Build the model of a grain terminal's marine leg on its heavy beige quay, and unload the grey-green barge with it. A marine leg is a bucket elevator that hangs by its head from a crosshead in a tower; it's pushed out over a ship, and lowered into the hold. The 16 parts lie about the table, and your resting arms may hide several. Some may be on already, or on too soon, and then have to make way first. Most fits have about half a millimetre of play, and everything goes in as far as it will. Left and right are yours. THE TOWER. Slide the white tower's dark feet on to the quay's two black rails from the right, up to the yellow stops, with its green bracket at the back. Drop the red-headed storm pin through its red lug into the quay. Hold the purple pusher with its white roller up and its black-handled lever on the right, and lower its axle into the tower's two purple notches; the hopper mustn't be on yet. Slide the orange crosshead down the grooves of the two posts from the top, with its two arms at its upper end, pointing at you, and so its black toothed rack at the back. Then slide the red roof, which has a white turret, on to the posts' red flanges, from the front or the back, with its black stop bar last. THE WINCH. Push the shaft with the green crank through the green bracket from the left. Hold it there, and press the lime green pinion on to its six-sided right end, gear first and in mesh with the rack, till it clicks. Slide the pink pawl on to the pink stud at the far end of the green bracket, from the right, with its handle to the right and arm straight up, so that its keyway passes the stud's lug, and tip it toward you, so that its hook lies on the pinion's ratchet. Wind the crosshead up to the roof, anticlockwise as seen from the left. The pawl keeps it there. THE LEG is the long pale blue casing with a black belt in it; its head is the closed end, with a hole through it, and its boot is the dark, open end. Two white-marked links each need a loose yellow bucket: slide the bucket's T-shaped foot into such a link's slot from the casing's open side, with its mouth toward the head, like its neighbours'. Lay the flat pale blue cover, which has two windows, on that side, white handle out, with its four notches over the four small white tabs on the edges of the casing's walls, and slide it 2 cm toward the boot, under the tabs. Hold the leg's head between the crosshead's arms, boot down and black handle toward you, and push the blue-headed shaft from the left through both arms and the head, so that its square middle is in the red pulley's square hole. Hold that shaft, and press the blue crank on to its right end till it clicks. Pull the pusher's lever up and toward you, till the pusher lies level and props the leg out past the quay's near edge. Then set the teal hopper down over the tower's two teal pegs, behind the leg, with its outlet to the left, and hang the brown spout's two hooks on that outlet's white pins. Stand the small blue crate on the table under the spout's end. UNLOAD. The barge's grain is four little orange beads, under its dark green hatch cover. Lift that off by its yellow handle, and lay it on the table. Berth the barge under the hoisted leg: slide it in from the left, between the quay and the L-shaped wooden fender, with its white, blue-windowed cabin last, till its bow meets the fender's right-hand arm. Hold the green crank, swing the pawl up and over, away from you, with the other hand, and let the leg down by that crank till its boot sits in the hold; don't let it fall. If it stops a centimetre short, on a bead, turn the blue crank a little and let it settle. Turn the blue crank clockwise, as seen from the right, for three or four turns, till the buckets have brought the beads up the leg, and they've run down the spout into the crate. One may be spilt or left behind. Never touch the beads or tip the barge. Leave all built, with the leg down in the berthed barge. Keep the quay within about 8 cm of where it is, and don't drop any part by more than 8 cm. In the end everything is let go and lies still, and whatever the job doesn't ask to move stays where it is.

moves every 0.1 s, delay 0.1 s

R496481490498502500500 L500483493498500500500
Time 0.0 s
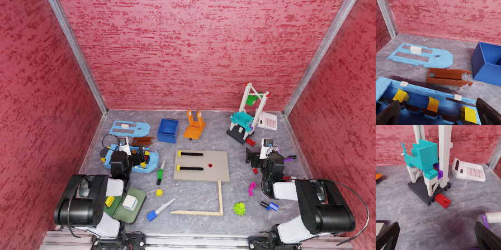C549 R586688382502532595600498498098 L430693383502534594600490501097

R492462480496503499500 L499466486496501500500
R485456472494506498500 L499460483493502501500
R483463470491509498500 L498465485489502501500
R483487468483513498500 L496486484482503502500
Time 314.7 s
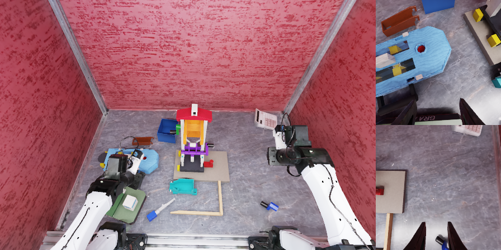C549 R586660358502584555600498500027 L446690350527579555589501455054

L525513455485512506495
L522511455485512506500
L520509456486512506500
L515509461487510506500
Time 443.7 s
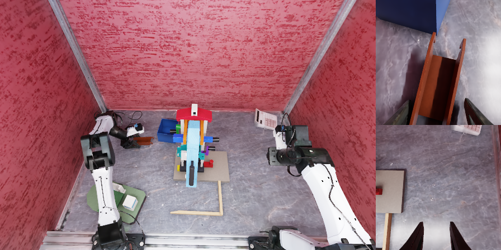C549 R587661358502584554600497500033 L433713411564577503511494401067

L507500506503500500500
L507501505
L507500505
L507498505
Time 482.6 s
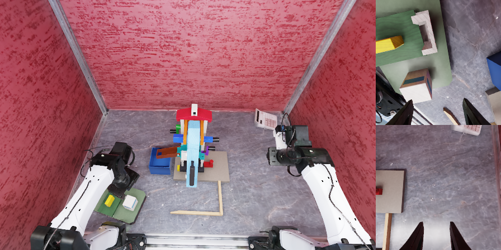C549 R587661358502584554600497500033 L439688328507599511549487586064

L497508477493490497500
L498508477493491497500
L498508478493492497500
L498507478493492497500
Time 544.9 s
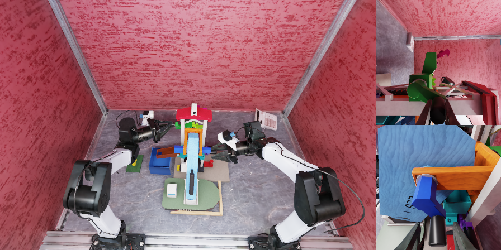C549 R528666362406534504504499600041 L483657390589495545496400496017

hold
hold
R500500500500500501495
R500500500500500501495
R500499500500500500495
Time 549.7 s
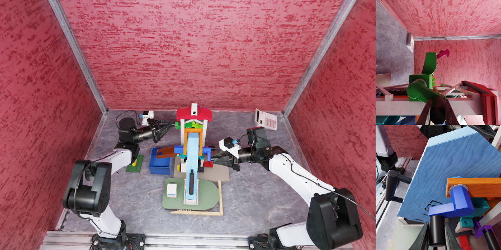C549 R528661350406534506505496600019 L483657390589495545496400496017

R500490496
R500490497
R500489497
R500489498
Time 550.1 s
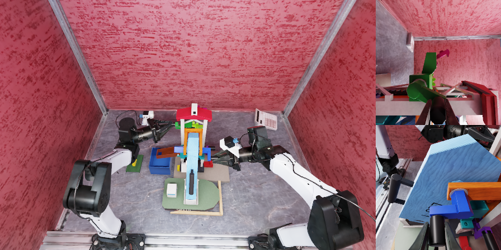C549 R528659350406534506505497600019 L483657390589495545496400496017

R500489498
R500488499 L500500501
R500488500 L500500503
R500488501 L500500504
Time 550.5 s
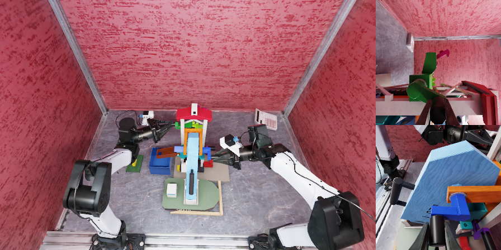C549 R528656350406534506505497600019 L483657390589495545496400496017

R499488501 L501500505
R499489502 L501499506
R499490502 L501499507
R499491503498498502500 L501499508
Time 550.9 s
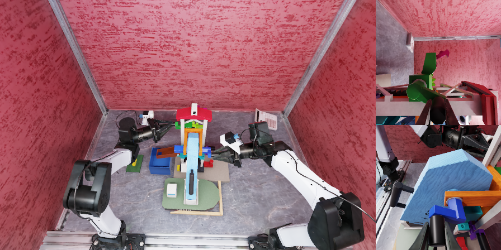C549 R528653351407535507506496600019 L483656390589495545496400496017

R500492504497498502500 L501500509
R500493504497498502500 L501500509
R500494503498498502500 L501500508
R500496502499498503500 L501501506
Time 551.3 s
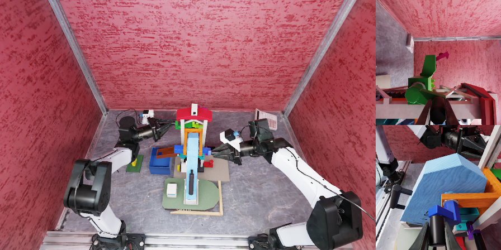C549 R528652352407536506506498600019 L483656391589495545496400496017

R499496501499498503500 L501501506
R499496501499498503500 L500501506
R499496501499498503500 L501501506
R499496501499498503500 L501501504
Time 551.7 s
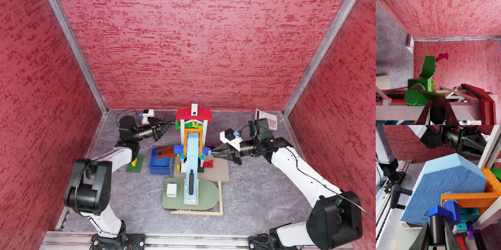C549 R528651352407536506506498600019 L483656392589495545496400496017

R499496501500498503500 L501502501
R499497500500498502500
R499497500
R499497500
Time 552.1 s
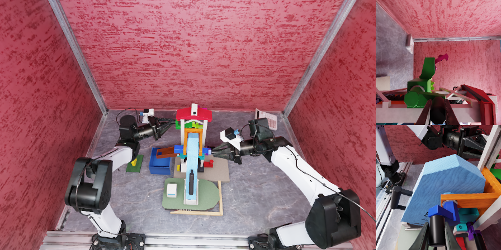C549 R528651353406535505505499600019 L483656393589495545496400495017

R499498499
R499499498
hold
hold
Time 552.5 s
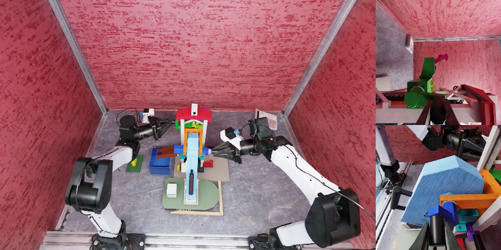C549 R528651353406535505505499600019 L483656393589494545496400495017

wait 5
R500498501 L500501502
R500496504 L500501503
R500495505 L500501504
R500494508 L500501505
R500494509 L500501505
R500495509 L500501506
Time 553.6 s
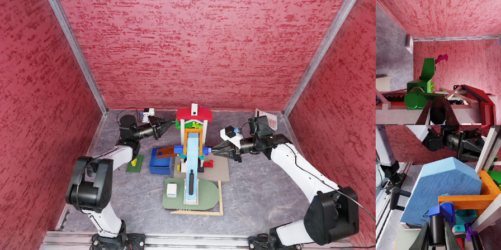C549 R528650354406535505505499600019 L483656393589494544496400495017

R500495510 L500501506
R500496510 L500502507
R500497511 L500502507
R500498512 L500502507
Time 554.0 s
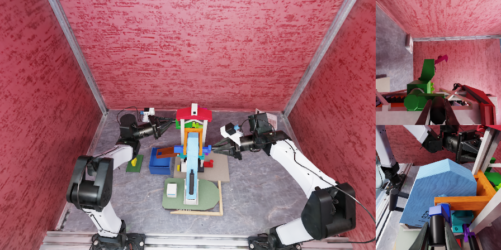C549 R528649356406534504504500600019 L483656394590494544496400494017

R500500513 L500502507
R500501513 L499502508
R500503514 L499502507
R500505514 L499502505
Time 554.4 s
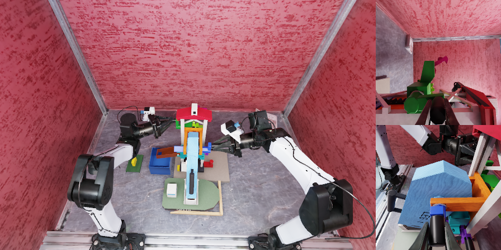C549 R528648358406533503503500600019 L483656395590494544496400494017

R500506514 L500502504
R500508515 L500502504
R500509515 L500502504
R500510515501502498500 L499502504
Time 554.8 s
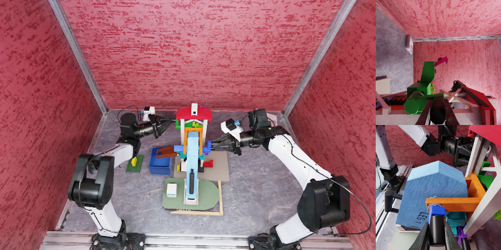C549 R528648360405532503503500600019 L483656395590494544496400494017

R501511514501502498500 L499502504
R501513515501502497500 L499502504
R501514516502502497500 L499502504
R500516516502503496500 L500502503
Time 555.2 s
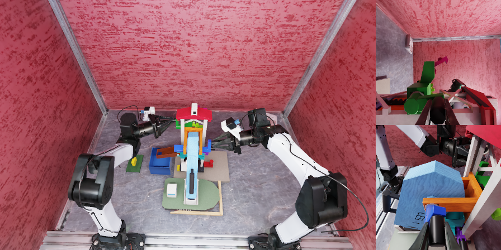C549 R528648362405531502502500600019 L483656396590494544496400494017

R500517515501503496500 L500502503
R501518514501503496500 L500502503
R501520515501503496500 L499502504
R501521514501503496500 L499502504
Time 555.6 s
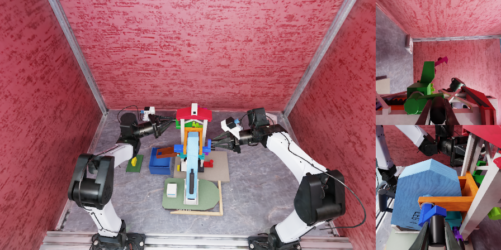C549 R529649364405530502502499600019 L483656396590494544496400494017

R501522513501503495500 L499502504
R501524513500503495500 L499502504
R502526512500503495500 L499502504
R502527512500503495500 L499502504
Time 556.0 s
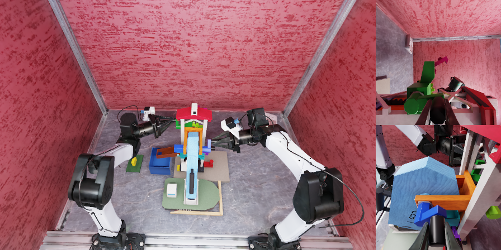C549 R529650365405530502502499600019 L483656396590494544496400494017

R502528510500503495500 L499502504
R501530508500503495500 L499502504
R502530508499504495500 L499502504
R502532506498504494500 L499502504
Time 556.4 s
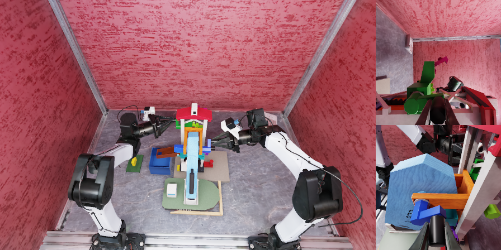C549 R529652366404529503502497600019 L483656396590494543496400494017

R501532504497504494500 L499502504
R501532502495504494500 L499502504
R501533500494504494500 L500502503
R501533497493504493500 L500502503
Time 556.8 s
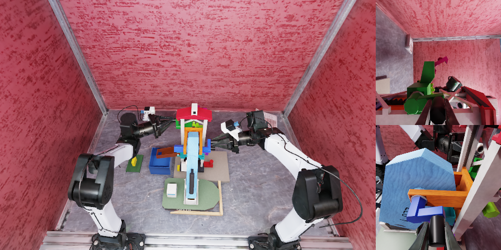C549 R529654367404528504502492600019 L483656396590494543496400494017

R501533496493504493500 L499502504
R501530496492504493500 L499502504
R501528495491504493500 L499502504
R501526495491504493500 L499502504
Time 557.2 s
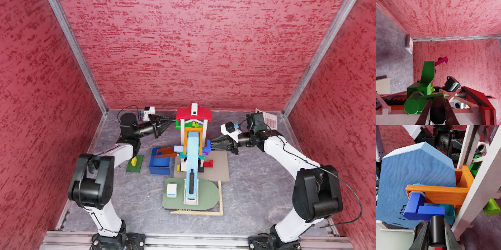C549 R529656367404527505502490600019 L483656395590494543496400494017

R501525495491504493500 L499502504
R501525495490504493500 L499502504
R501525495490504493500 L499502504
R501522496492503493500 L499502504
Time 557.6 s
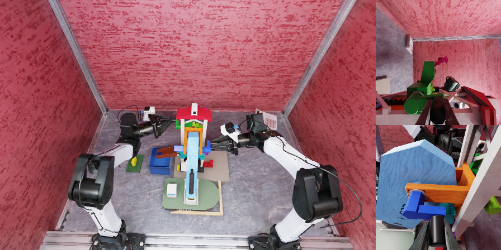C549 R529657367404527505502491600019 L483656395590494543496400494017

R501517497494503494500 L499502504
R501512499496502495500 L499502504
R501508500497501497500 L499502504
R501504502 L499502504
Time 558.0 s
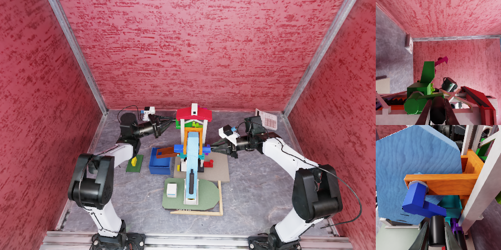C549 R529662365405532504504498600019 L483656395590494543496400494017

R501502504 L499502504
R501501505 L499502504
R501500505 L499502504
R501500505 L499502504
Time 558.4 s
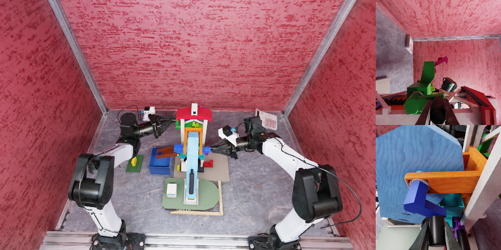C549 R529662364406533504504500600019 L483656395590494543496400494017

R501500505 L499502504
R501500505 L499502504
R501500504 L499502504
R501500504 L499502504
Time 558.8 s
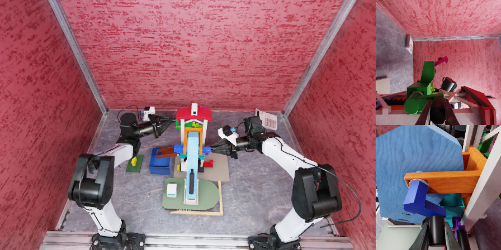C549 R529662365406533503504501600019 L483656395590494543496400494017

R501500504 L499502504
R501500504 L499502504
R500507498 L498501501
R500514493 L498501498
R500517486 L498501495
R500517480 L498501493
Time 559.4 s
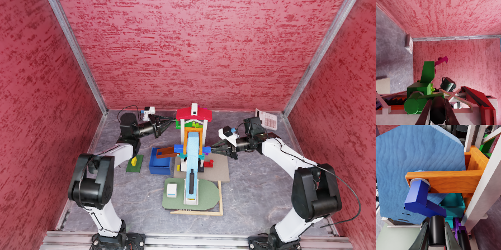C549 R528663364405531502502499600019 L483656395590494543496400494017

R500513477501502498500 L497501490
R500509474499503497500 L497502488
R500502472498502497500 L498503487
R500496471497502498500 L498504487
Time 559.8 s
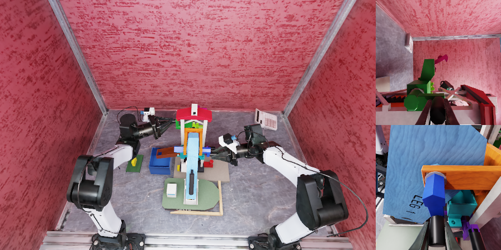C549 R528666358405531504503495600019 L483656394590494543496400494017

R500488472496501499500 L498504490
R500482472495500500500 L498503492
R500476475495500501500 L498503494
R500471478496499502500 L498503494498498500490
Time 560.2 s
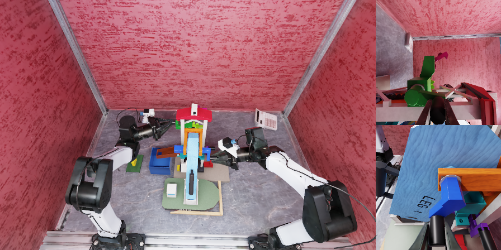C549 R528665353406535506505495600019 L483656392590494543496400494017

R500466484497499502500 L498503494498498500522
R500462490498499502500 L498503494498498500522
R501460498 L498502496498498500519
R501458504502500503500 L499497497
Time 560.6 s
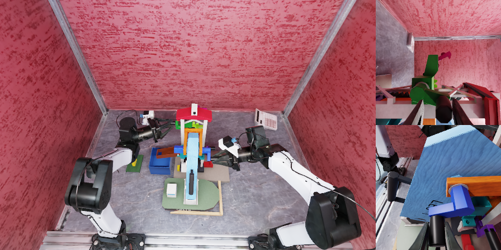C549 R528660350407537504505501600019 L483658391589495545496400497038

R500460512504499504500 L486492498
R500465518505499504500 L472494499
R500476523504499504500 L465499498503503502500
R500485522503499503500 L463503497504505504500
